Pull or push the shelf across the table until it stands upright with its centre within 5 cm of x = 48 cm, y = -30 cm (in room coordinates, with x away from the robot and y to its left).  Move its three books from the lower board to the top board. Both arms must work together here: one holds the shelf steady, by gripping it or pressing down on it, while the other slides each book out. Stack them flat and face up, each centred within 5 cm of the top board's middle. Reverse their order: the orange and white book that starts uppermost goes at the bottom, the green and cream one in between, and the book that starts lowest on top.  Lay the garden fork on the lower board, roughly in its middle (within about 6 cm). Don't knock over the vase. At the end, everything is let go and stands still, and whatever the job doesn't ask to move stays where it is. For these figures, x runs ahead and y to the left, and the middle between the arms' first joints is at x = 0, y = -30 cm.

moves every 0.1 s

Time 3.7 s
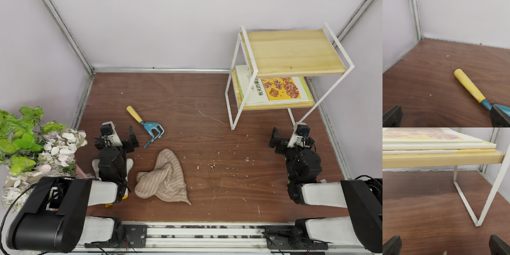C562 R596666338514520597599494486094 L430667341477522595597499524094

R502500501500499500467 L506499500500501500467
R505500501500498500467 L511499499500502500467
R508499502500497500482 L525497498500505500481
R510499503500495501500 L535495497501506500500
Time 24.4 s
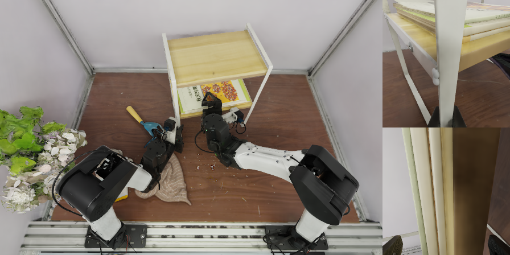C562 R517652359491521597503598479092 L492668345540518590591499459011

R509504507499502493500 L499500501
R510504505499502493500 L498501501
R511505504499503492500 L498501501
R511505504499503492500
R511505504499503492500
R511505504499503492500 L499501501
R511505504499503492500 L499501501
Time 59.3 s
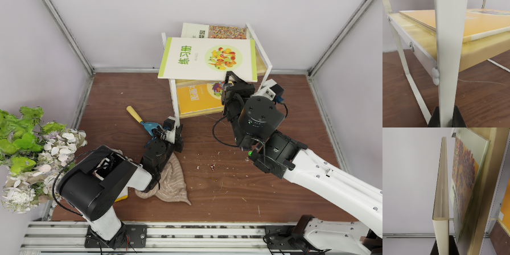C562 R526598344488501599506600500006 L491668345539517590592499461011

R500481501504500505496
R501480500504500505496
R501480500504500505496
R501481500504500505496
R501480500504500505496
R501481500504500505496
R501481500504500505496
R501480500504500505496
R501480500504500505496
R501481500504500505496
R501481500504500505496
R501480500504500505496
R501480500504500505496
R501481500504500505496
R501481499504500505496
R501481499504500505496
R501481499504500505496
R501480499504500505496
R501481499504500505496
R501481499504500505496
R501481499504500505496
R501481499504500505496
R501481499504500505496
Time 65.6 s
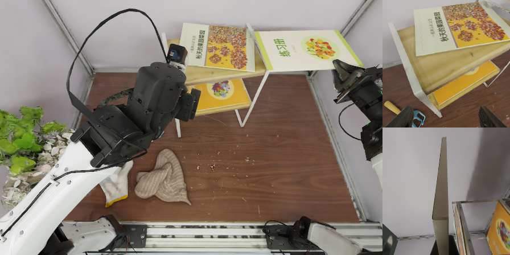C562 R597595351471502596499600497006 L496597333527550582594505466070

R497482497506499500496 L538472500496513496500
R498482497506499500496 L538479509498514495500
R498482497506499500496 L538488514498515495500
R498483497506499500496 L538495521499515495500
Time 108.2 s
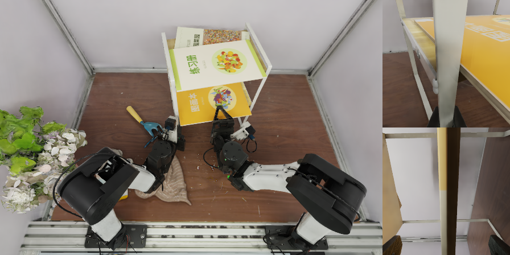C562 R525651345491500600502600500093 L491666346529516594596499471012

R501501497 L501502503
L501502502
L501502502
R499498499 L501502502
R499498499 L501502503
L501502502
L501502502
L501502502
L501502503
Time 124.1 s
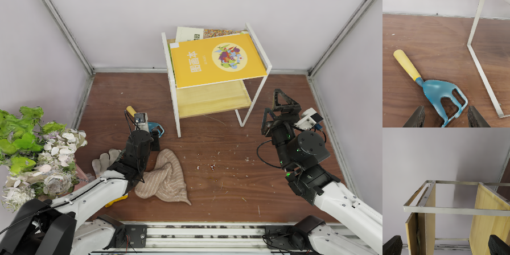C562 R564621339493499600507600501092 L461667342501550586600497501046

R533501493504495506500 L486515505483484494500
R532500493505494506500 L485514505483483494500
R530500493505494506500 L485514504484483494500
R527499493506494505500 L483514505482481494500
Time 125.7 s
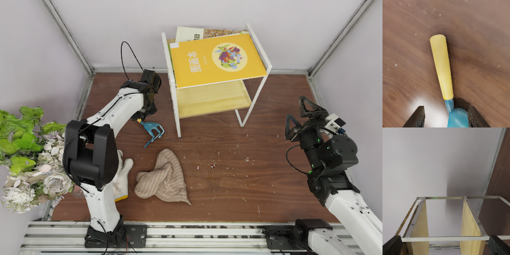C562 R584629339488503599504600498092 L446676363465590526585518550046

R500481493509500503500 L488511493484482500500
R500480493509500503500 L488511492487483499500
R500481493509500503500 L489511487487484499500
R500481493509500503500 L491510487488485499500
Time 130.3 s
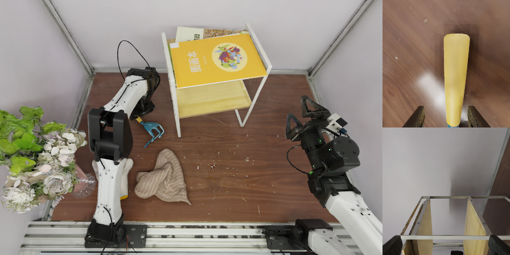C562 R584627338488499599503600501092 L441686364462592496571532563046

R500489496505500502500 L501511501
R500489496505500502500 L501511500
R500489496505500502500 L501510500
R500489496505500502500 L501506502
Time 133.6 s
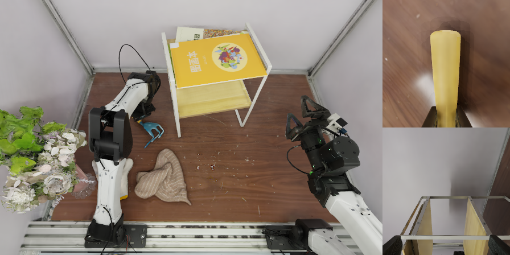C562 R584627338488499599503600501092 L441690363462592497571531563019

R500489496505500502500 L502500501501501499482
R500489496505501502500 L502488499
R500489496505501502500 L503476498
R500489496505500502500 L505456490501503499490
R500489496505500502500 L507437482502505499490
R500489496505500502500 L507428475503511499490
R500489496505500502500 L509427471505518498490
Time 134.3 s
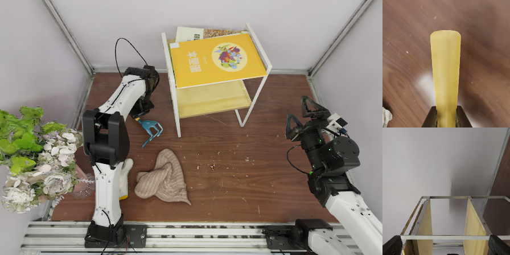C562 R584627338488499599503600501092 L442678360463593500573529561019

R500489496505501502500 L511438463503524499490
R500489496505501502500 L511450462502527499490
R500488496505500502500 L513455465504528498490
R500489496505500502500 L514455467505529498490
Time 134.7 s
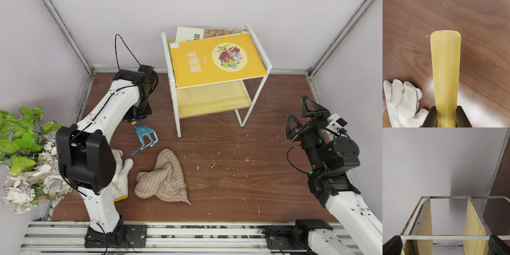C562 R584627338488499599503600501092 L444665348464593508584528546019

R500489496505500502500 L515452466506530497490
R500489496505500502500 L516451465507530497490
R500489496505501502500 L517453464506530497490
R500489496505501502500 L518455464506530498490
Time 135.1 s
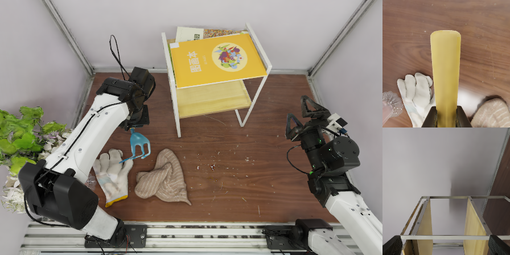C562 R584627338488499599503600501092 L449650336473593524595523520019

R500489496505500502500 L519459464505530498490
R500489496505500502500 L519462462503530499490
R500489496505500502500 L521465463502530499490
R500489496505501502500 L522468465503530499490
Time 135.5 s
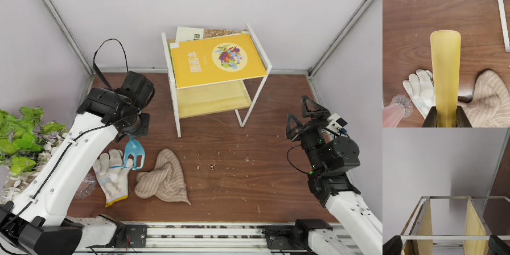C562 R584627338488499599503600501092 L456638325482592534598521493019

R500489496505501502500 L526471469503529499490
R500489496505500502500 L529472471504529499490
R500489496505500502500 L534475476505527500490
R500489496505500502500 L538474480508526501490
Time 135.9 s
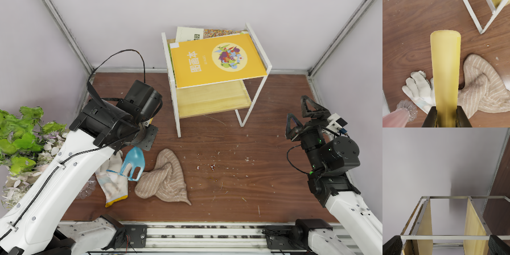C562 R584627338488499599503600501092 L466633316492592538592521467019

R500489496505500502500 L531475487509519500490
R500488496505501502500 L531476491510517500490
R500489496505501502500 L531477495512515501490
R500489496505500502500 L531477497513514501490
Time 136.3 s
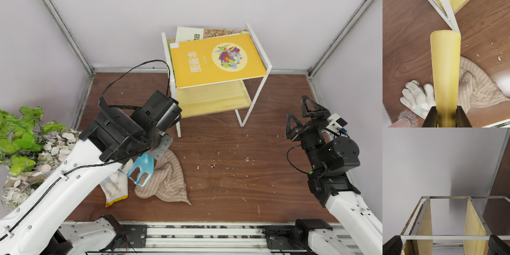C562 R584627338488499599503600501092 L477630311499590543583524450019

R500489496505500502500 L537481502513514502490
R500489496505500502500 L540484509514512502490
R500489496505500502500 L546487512515513502490
R500489496505501502500 L535487512513509500490
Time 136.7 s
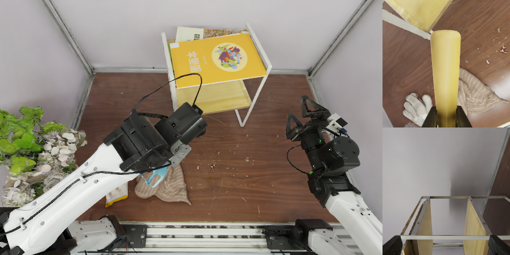C562 R584627338488499599503600501092 L490630309502588548573531440019

R500489496505501502500 L534486514514509499490
R500489496505500502500 L537485517514509498490
R500489496505500502500 L545486519515512499490
R500489496505500502500 L540487516513510499490
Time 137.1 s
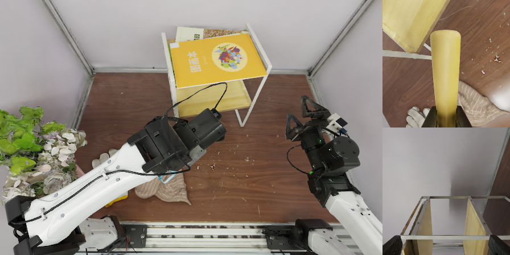C562 R584627338488499599503600501092 L500631311505584553566537435019

R500489496505500502500 L540487518514511499490
R500489496505501502500 L540486520515512499490
R500489496505501502500 L546486523516514499490
R500489496505500502500 L537485519514511498490
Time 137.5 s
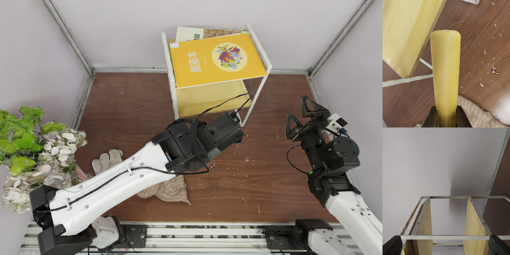C562 R584627338488499599503600501092 L511634315509581558557544430019

R500489496505500502500 L538485522514511498490
R500489496505500502500 L539484526516512499490
R500488496505500502500 L541485527516513499490
R500489496505501502500 L540487528517512501490
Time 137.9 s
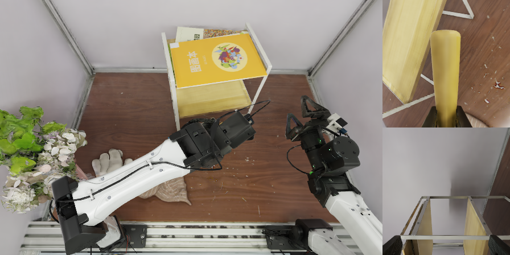C562 R584627338488499599503600501092 L519636319512577562549550428019

R500489496505501502500 L536485527517511502490
R500489496505500502500 L532481526517509501490
R500489496505500502500 L528479523516508500490
R500489496505500502500 L522478518514505499490
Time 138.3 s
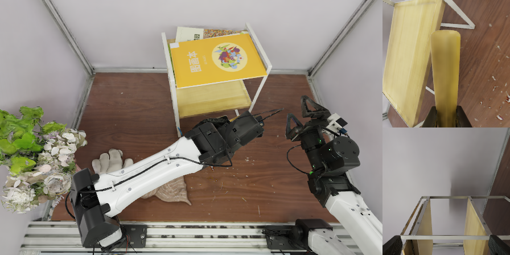C562 R584627338488499599503600501092 L526639325514573567538559428019

R500489496505500502500 L519477516513504499490
R500489496505501502500 L517478515512504498490
R500489496505501502500 L516479515511504498490
R500489496505500502500 L515480514511503498490
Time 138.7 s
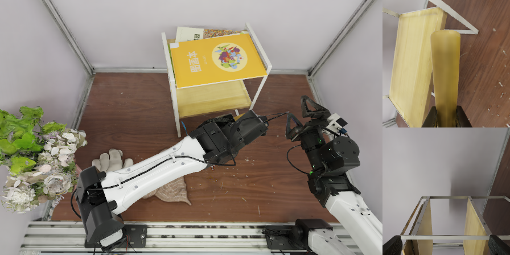C562 R584627338488499599503600501092 L530638328515569571532564430019

R500489496505500502500 L515482514510503498490
R500489496505500502500 L515481515510502498490
R500489496505500502500 L514480513510502497490
R500489496505501502500 L512478512509501496490
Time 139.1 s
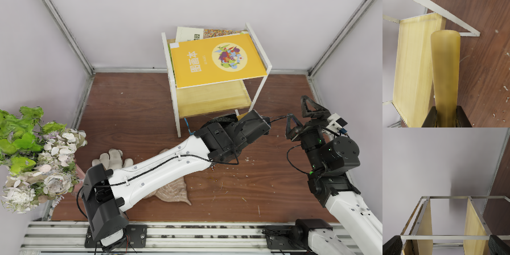C562 R584627338488499599503600501092 L532639330515568572528567431019

R500489496505501502500 L509478509508501495490
R500489496505500502500 L508479508507500495490
R500489496505500502500 L507480508507500495490
R500489496505500502500 L507480507507500495490
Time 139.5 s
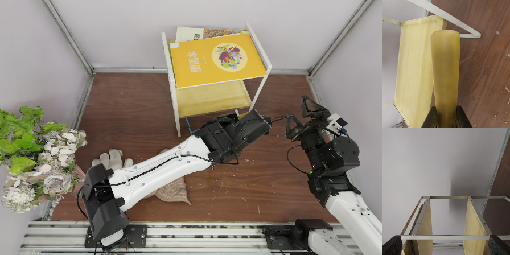C562 R584627338488499599503600501092 L532639330516567573528568432019

R500489496505500502500 L507480507507500495490
R500489496505501502500 L507480507507500495490
R500489496505501502500 L506481507506499495490
R500489496505500502500 L506481507506499496490
R500489496505500502500 L506481506506499496490
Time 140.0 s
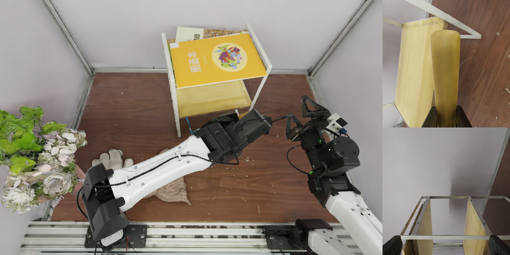C562 R584627338488499599503600501092 L533639331516566573528568432019

R500489496505500502500 L506481506506500496490
R500489496505500502500 L505482506506499496490
R500489496505501502500 L505482506506499496490
R500489496505501502500 L505482506506499496490
R500489496505500502500 L505482506506500496490
R500489496505500502500 L505482506506500496490
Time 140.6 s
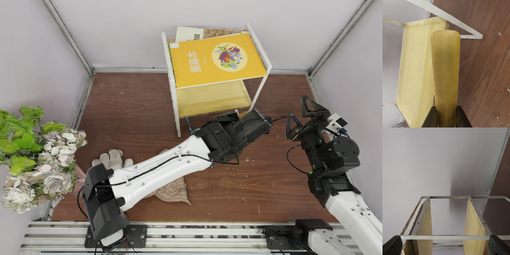C562 R584627338488499599503600501092 L533638331516566574528569433019

R500489496505500502500 L506483505505500496490
R500489496505500502500 L505484505505500496490
R500489496505501502500 L505484505505500496490
R500489496505501502500 L505485504505500496490
R500489496505500502500 L505485504504500496490
R500489496505500502500 L505485504504500496490
R500489496505500502500 L505485504504500496490
R500489496505500502500 L504486504504500496490
R500489496505501502500 L504486504504500496490
R500489496505501502500 L507484503507504500490
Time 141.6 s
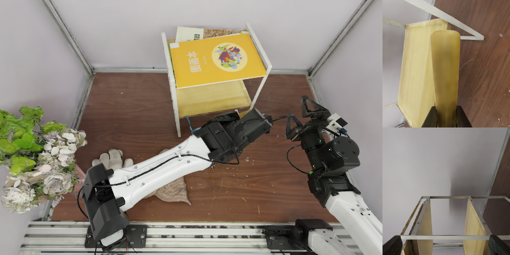C562 R584627338488499599503600501092 L533638331516565574528569433019

R500489496505500502500 L510482502510509504490
R500489496505500502500 L511482508513514508490
R500489496505500502500 L511484513514517510490
R500489496505500502500 L506486525518514512490
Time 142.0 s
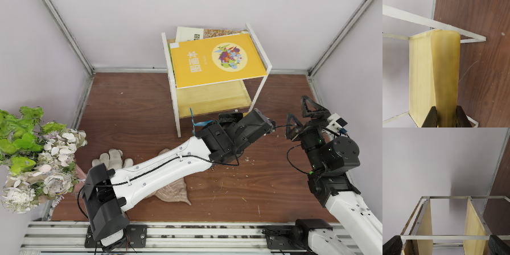C562 R584627338488499599503600501092 L536637333520561577512576436019

R500489496505501502500 L503485535521510511490
R500489496505501502500 L498485546522506508490
R500489496505500502500 L495485552522502507490
R500489496505500502500 L497488548520501505490
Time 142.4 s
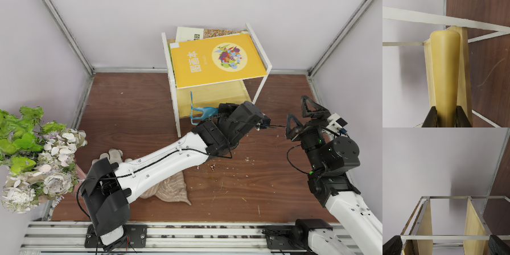C562 R584627338488499599503600501092 L534637345519550584499586449019

R500489496505500502500 L498491547519501505490
R500489496505500502500 L497491545518501504490
R500489496505501502500 L497489542517501503490
R500489496505501502500 L497490538516500502490
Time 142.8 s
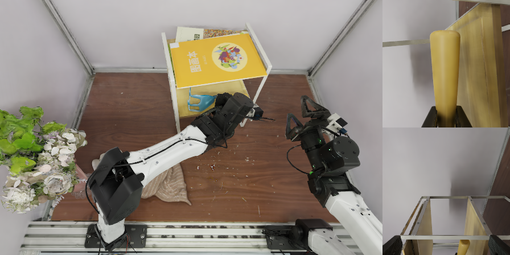C562 R584627338488499599503600501092 L532639358516541590492591460019

R500489496505500502500 L498492533515501501490
R500489496505500502500 L500492524512501500490
R500489496505500502500 L500496518509501499490
R500489496505500502500 L501496514507501497490
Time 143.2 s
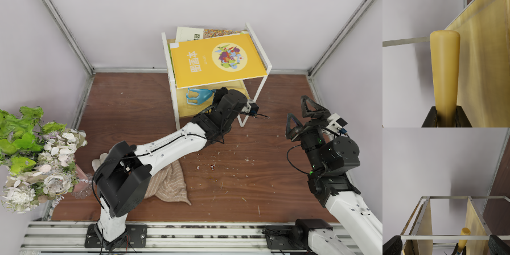C562 R584627338488499599503600501092 L531641364515534593489594467019

R500489496505501502500 L502498512506501496490
R500489496505501502500 L502499510505501496490
R500489496505500502500 L502501509504501497490
R500489496505500502500 L502501508504502497490
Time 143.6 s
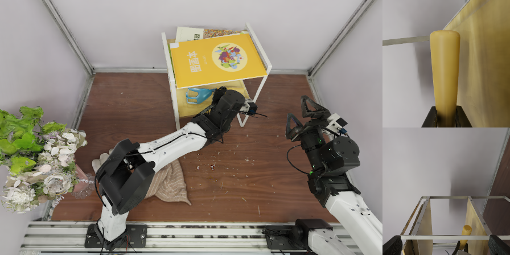C562 R584627338488499599503600501092 L531642366515533593489594468019

R500489496505500502500 L502501507504502497490
R500489496505500502500 L502502507503502496490
R500489496505501502500 L502501507503502496490
R500489496505501502500 L503498506503502496490
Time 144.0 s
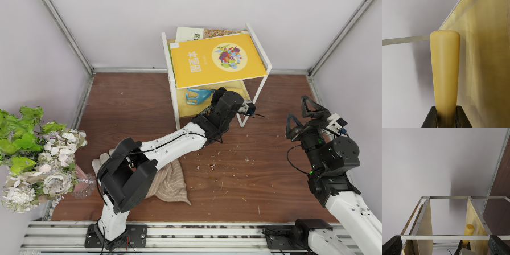C562 R584627338488499599503600501092 L530644368515532593489594469019

R500489496505500502500 L503496504503502496490
R500489496505500502500 L503497503503502497490
R500489496505500502500 L503497503503502497490
R500489496505500502500 L503497503503501497490
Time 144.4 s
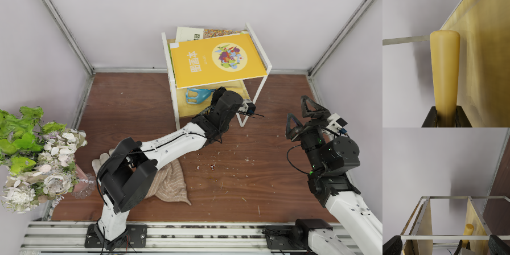C562 R584627338488499599503600501092 L530644368515532594490595469019

R500489496505500502500 L503497503502501497490
R500489496505501502500 L503497503502501497490
R500489496505501502500 L503497503502501497490
R500489496505500502500 L503497503502501497490
R500488496505500502500 L503497503502501497490
R500489496505500502500 L503497503502501497490
R500489496505501502500 L502497503502501497490
R500489496505501502500 L502498502502501497490
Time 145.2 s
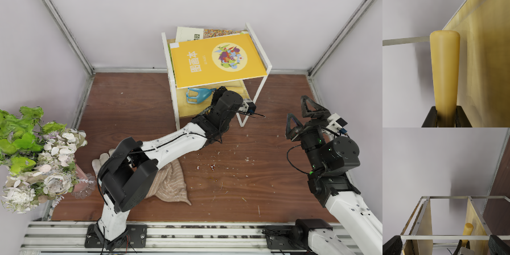C562 R584627338488499599503600501092 L531644368515531594491595471019

R500489496505500502500 L501498502
R500489496505500502500
R500489496505500502500
R500489496505500502500
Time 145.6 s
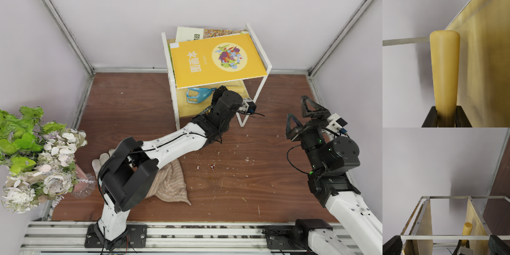C562 R584627338488499599503600501092 L531644369516530594491595471019

R500488496505501502500
R500489496505501502500
R500489496505500502500
R500489496505500502500
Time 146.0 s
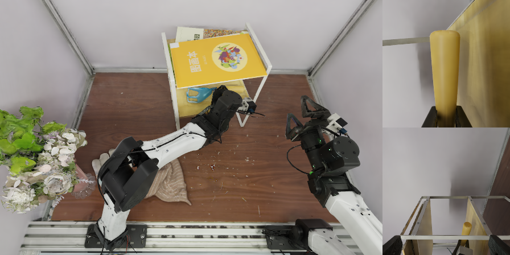C562 R584627338488499599503600501092 L531643369516529594492596472019

R500488496505500502500
R500489496505500502500
R500489496505501502500
R500489496505501502500
R500489496505500502500 L500504499499500501519
R500489496505500502500 L500507499499501500519
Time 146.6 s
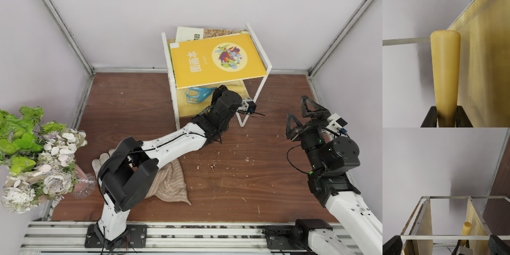C562 R584627338488499599503600501092 L531644369516529594492596472028

R500489496505500502500 L500510499499500500517
R500489496505500502500 L500510500
R500489496505501502500 L499502493
R500489496505501502500 L498498486
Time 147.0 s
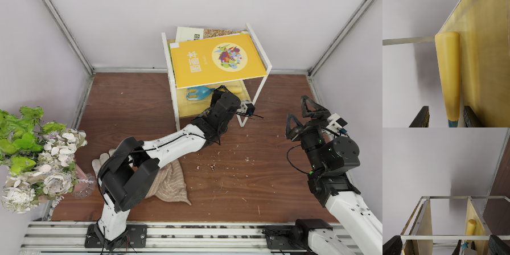C562 R584627338488499599503600501092 L531646368517529594492596472037

R500489496505500502500 L498493478
R500489496505500502500 L497489472
R500488496505500502500 L499485461
R500489496505501502500 L501482456
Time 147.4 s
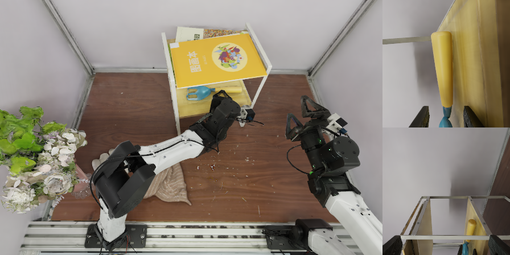C562 R584627338488499599503600501092 L530646361518530594492595471037

R500489496505501502500 L499480461
R500489496505500502500 L497479467
R500489496505500502500 L494480473501497500500
R500488496505500502500 L493483474501497500500
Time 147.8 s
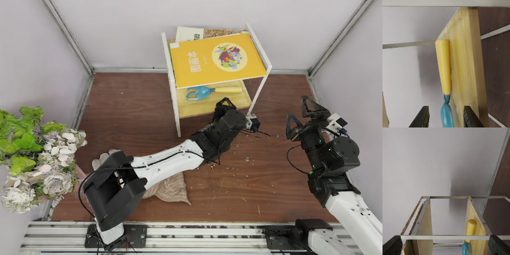C562 R584627338488499599503600501092 L532643352519530594491595471037

R500489496505500502500 L494484477501497500500
R500489496505501502500 L496484479
R500488496505501502500 L495484483501497500500
R500489496505500502500 L494485484500497500500
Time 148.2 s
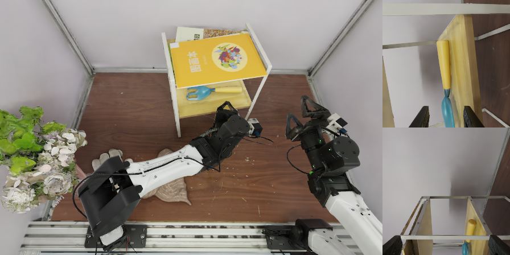C562 R584627338488499599503600501093 L532641347519530594491595471037

R500489496505500502500 L493486485
R500489496505500502500 L494486485
R500489496505500502500 L494486485
R500489496505501502500 L494487487
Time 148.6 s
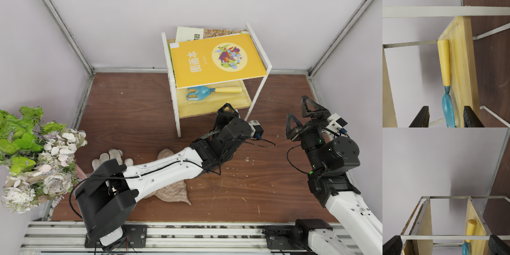C562 R584627338488499599503600501093 L532640344518530594491595471037

R500488496505500502500 L494488489
R500489496505500502500 L494489492
R500489496505500502500 L494489493
R500489496505501502500 L494489493
R500489496505500502500 L495489493
R500489496505500502500 L495489493
R500489496505500502500 L495488494
R500489496505501502500 L495488494
R500489496505501502500 L495488494
R500489496505500502500 L495488494
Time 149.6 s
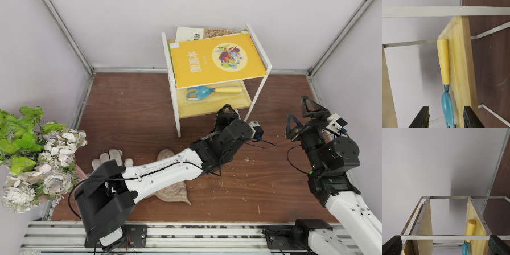C562 R584627338488499599503600501093 L532640343518531594491595471037

R500489496505500502500 L495488494
R500489496505500502500 L496489494
R500489496505500502500 L497492496
R500489496505501502500 L499497499
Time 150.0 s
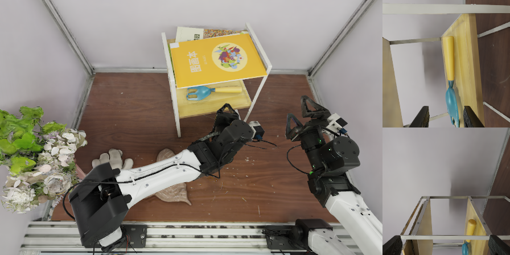C562 R584627338488499599503600501093 L531637342517529594492596472037

R500489496505501502500
R500489496505500502500
R500489496505500502500
R500489496505500502500
R500489496505500502500
R500489496505501502500
R500489496505501502500
R500489496505500502500
R500489496505500502500
R500489496505500502500
R500489496505500502500
R500489496505501502500
R500489496505501502500
R500488496505500502500
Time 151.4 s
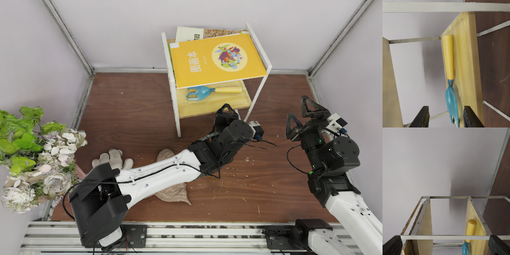C562 R584627338488499599503600501093 L531637342516530594492595471037

R500489496505500502500
R500489496505500502500
R500489496505500502500
R500489496505501502500
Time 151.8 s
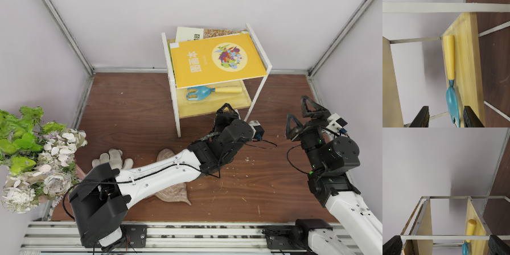C562 R584627338488499599503600501093 L531637342516529594492596472037

R500489496505501502500
R500489496505500502500
R500489496505500502500
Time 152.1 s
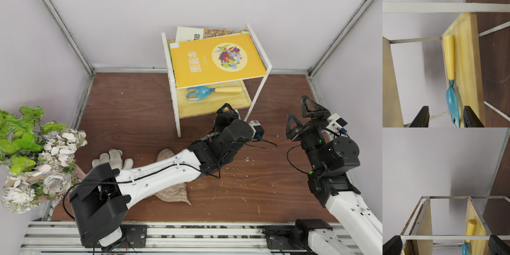C562 R584627338488499599503600501093 L531637342516529594492596472037

done
